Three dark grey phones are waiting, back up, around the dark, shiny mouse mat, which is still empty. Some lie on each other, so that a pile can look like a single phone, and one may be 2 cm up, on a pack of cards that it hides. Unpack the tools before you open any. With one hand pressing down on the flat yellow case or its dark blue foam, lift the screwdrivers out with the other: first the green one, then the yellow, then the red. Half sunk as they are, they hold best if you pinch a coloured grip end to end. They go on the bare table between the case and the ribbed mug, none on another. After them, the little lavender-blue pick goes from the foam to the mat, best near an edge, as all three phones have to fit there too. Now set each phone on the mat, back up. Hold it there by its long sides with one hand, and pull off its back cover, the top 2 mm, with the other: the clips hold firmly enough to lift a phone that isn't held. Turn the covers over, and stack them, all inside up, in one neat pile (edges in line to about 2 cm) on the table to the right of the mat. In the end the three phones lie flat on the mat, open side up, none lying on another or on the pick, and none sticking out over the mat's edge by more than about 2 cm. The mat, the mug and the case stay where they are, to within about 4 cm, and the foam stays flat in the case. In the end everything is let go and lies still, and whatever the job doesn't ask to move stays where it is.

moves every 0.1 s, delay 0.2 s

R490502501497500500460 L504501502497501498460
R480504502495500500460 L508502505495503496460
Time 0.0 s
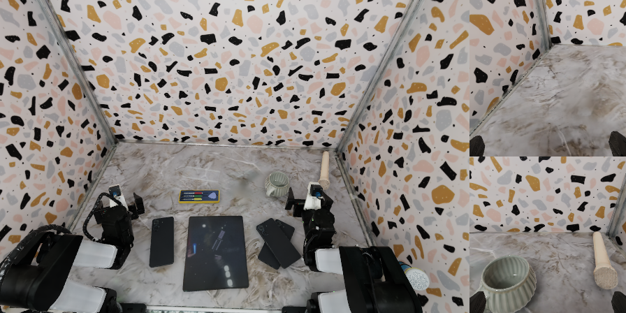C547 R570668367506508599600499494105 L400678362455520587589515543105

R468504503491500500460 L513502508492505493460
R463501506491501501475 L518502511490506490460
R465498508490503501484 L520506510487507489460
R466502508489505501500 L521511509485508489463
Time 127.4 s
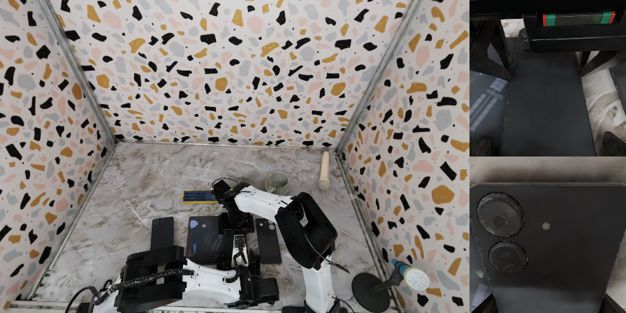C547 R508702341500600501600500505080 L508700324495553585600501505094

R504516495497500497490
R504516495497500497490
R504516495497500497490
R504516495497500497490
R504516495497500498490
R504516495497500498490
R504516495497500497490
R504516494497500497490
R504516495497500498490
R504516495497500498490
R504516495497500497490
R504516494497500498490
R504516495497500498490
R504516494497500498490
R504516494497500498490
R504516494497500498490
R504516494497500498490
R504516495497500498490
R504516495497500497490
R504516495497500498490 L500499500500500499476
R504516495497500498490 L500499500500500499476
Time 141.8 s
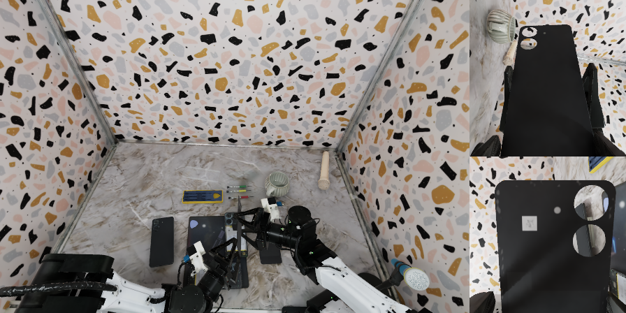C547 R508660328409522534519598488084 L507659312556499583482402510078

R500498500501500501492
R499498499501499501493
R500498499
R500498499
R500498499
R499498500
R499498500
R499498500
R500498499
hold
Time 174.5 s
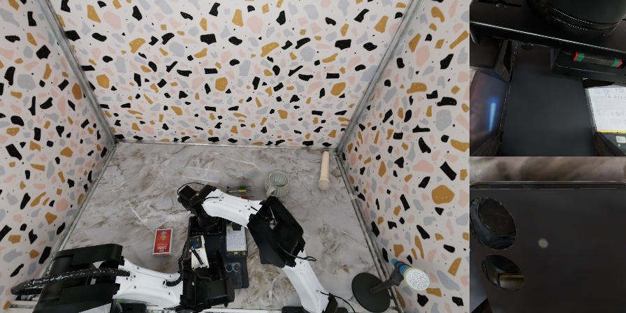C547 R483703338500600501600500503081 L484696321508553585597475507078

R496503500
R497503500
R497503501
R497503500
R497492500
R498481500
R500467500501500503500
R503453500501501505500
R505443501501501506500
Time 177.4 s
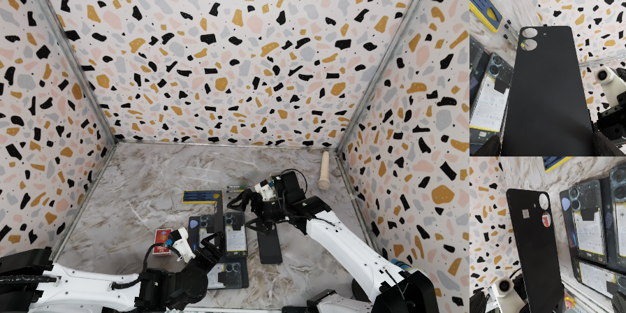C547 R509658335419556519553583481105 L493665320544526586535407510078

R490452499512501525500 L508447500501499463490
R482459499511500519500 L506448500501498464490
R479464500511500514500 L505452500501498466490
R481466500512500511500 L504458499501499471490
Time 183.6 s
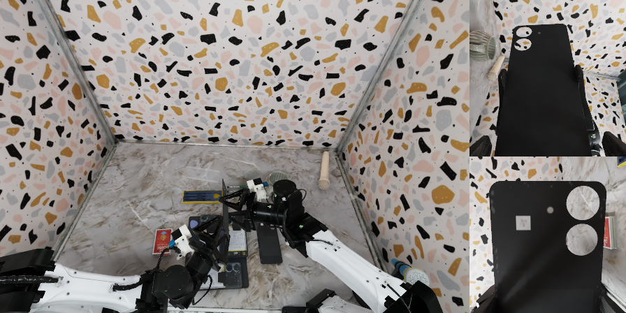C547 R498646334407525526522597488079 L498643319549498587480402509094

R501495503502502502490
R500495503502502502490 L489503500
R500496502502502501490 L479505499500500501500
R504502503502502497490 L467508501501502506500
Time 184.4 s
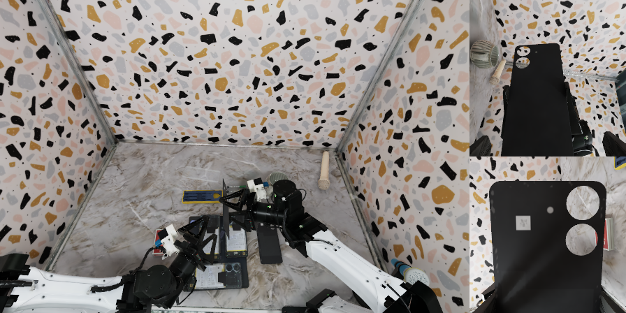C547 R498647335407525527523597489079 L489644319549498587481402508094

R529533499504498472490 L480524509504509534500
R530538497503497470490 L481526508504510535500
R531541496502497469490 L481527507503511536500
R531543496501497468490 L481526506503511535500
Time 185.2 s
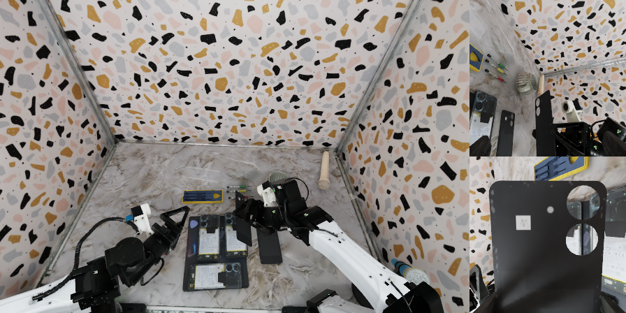C547 R513665336430565530568573498079 L468648330551517584533406499094

R534537498501498469490 L482506504504513529500
R535536498501498469490 L482506504504513529500
R535537497501498468490 L482506504505514529500
R535538495500498468490 L481504505505514528500
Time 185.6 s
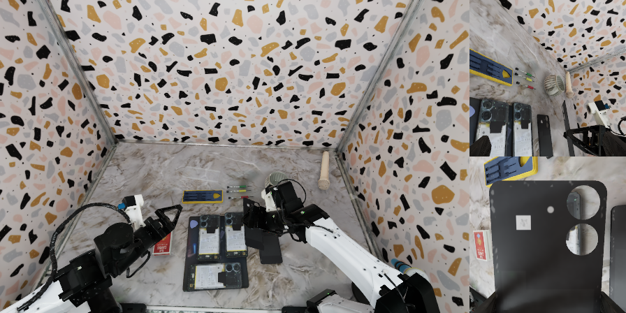C547 R522675337451581532585552500079 L459651334549529582558418494094

R536540493500498467490 L481503505506514527500
R537543491499498468490 L482502505506514527500
R537544491498499468490 L483502506506514527500
R530541493498499475490 L482502507506514528500
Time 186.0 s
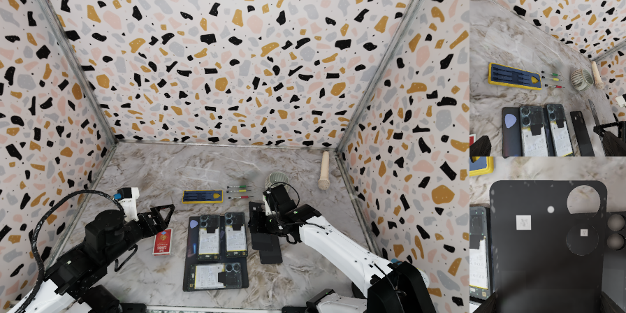C547 R529684338473590535596528503079 L450653337545539580577437487094

R523537496499499481490 L481501508506513527500
R515532497500499488490 L480500508506513527500
R510527497500499492490 L482499508506512525500
R506519497499500495490 L488496505506511519500
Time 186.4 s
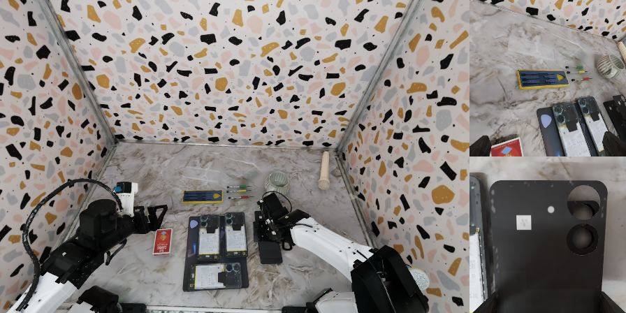C547 R536695337492594534600507504079 L442656341539548578590461480094

R505514496499500496490 L491496505505510516500
R505511495498500496490 L492495505505509514500
R506511493497500495490 L491493506505507513500
R506512491496500495490 L493493505505506511500
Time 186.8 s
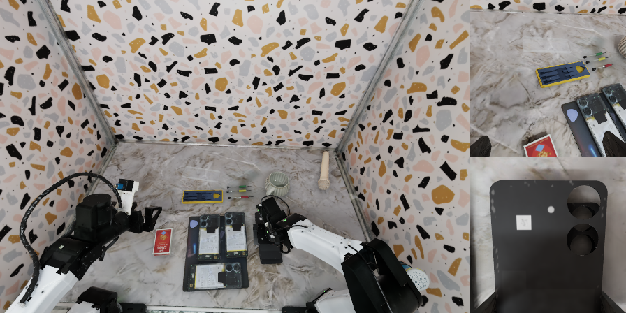C547 R537699338494593536600505504079 L437658343534554577594480472094

R507512490496500495490 L494492504505505509500
R507511490496500495490 L494492505504505508500
R508510490496500495490 L493492506504504507500
R507509490495500495490 L493492506504504507500
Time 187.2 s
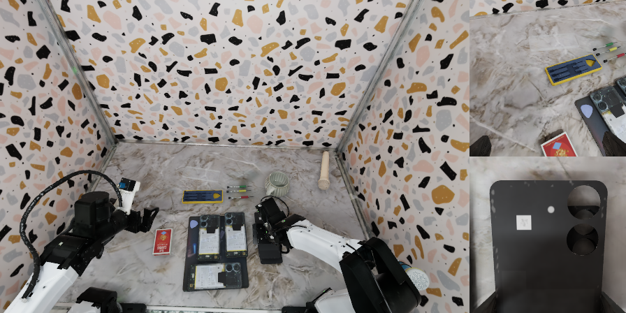C547 R536700338494593537600505504079 L434659344531556577594492467094

R508509490495500495490 L496491505504504505500
R508509489495500495490 L499490503503503503500
R507508490496500496490 L501490503503502501500
R506507491496500496490 L502490502503502500500
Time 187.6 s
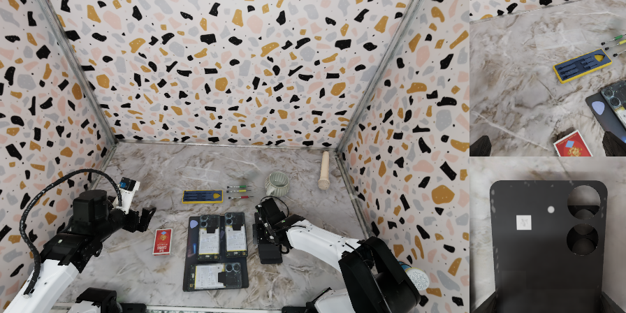C547 R536700338494593537600505504079 L431659345529557577594499466094

R505505493497500497490 L502490502
R503502496 L502491502
R501500498 L502492502
L501494502
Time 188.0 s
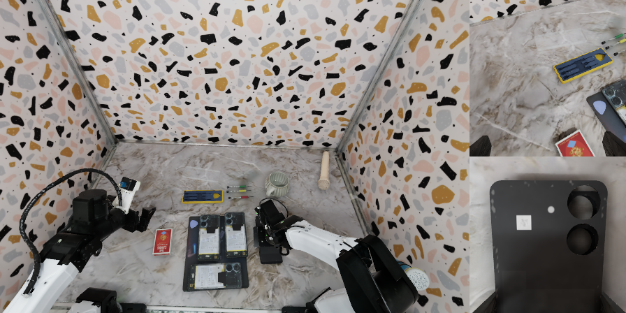C547 R538702336497594534600501504079 L431659345529557577594501465094

L501496501
L500498501
hold
hold
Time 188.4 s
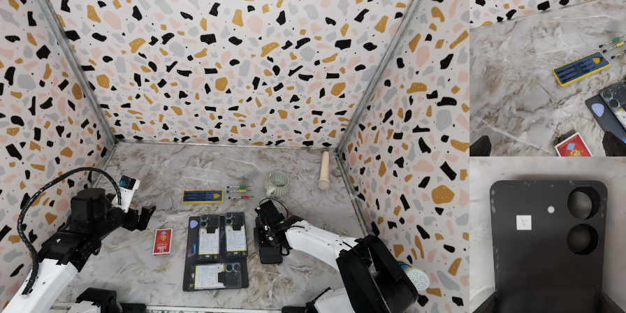C547 R538702335498594533600500505079 L432657345530556578593501464094

hold
R500499501500500501523
R500499501500500501523
R500499501500500501516
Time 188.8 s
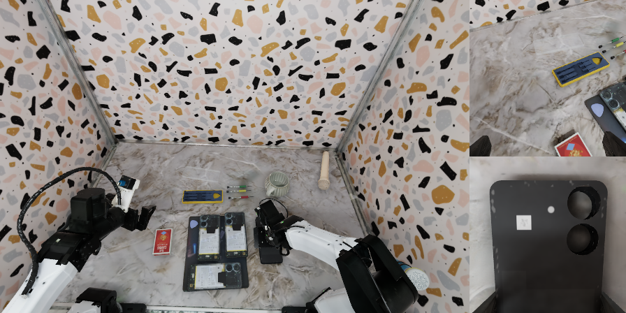C547 R538702335498594533600500505082 L432657345530555578593501463094

hold
hold
hold
R499479500
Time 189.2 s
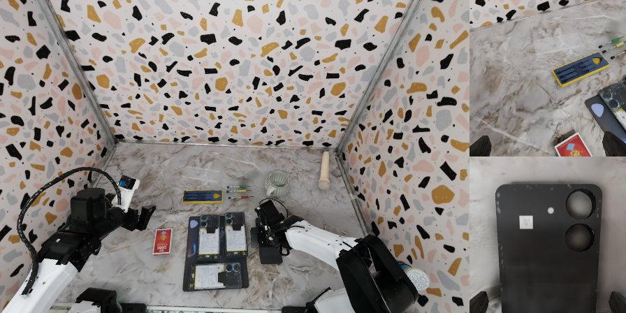C547 R538702335498594533600500505101 L432657345530555578593501463094

R498459500
R497441502
R497433503
R501457496
R505482491495500497500
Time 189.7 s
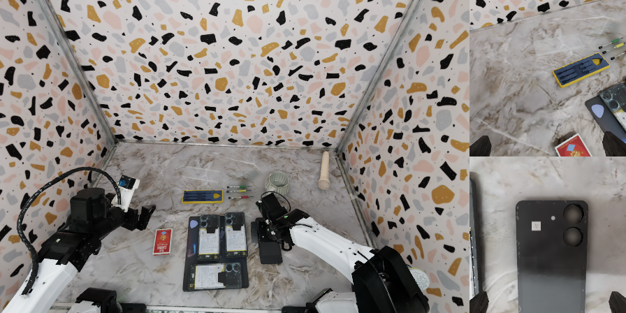C547 R537690337496593536600502505101 L432656346530555578593501464094

R506500489494500497500
R503501494496500498500
R500499498
R499499500
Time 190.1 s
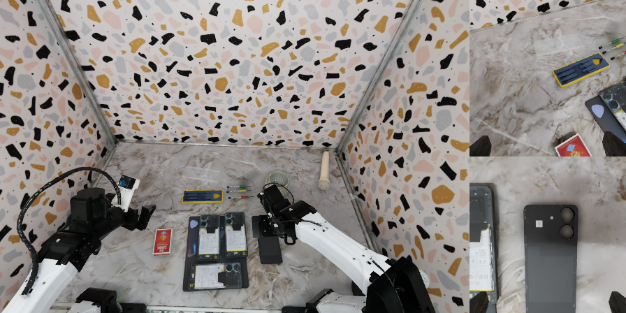C547 R538682336497594534600501505101 L432656346530555578593501464094

R499498502
R498498503
R498498503
R498499502
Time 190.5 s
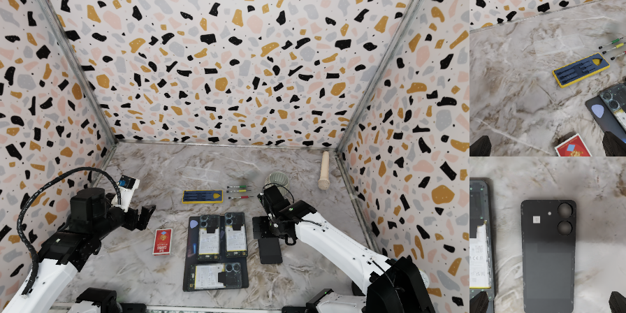C547 R538683335498594533600501505101 L432656346530555578593501464094

hold
hold
hold
hold
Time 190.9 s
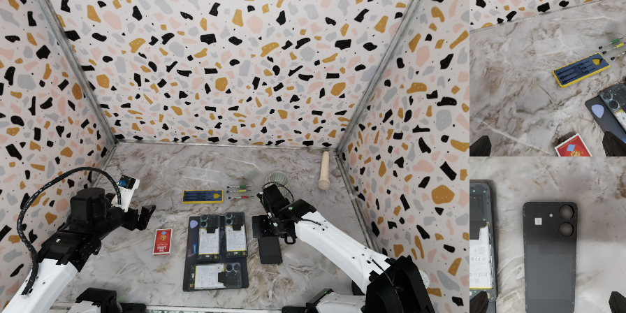C547 R538682336497594533600501505101 L432656346530555578593501464094

hold
hold
hold
hold
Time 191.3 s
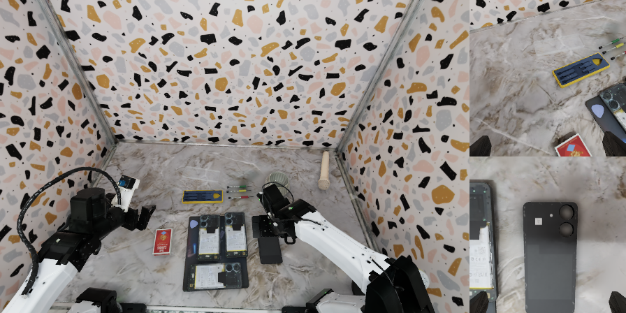C547 R538682336497594533600501505101 L432656346530555578593501464094

hold
hold
hold
hold
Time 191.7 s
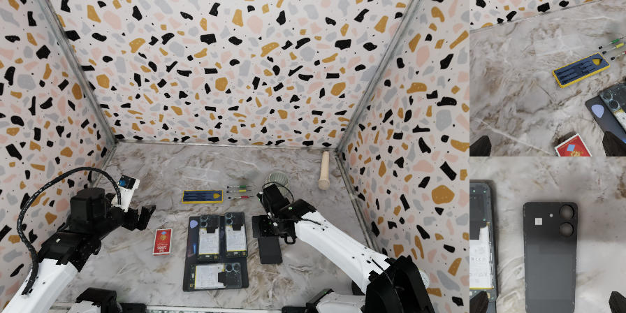C547 R538682336497594533600501505101 L432656346530555578593501464094

hold
hold
hold
hold
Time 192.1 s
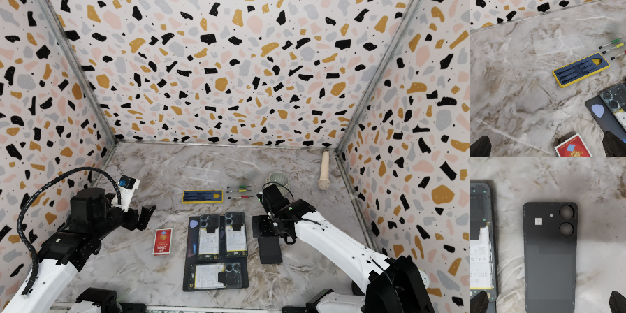C547 R538682336497594533600501505101 L432656346530555578593501464094

done
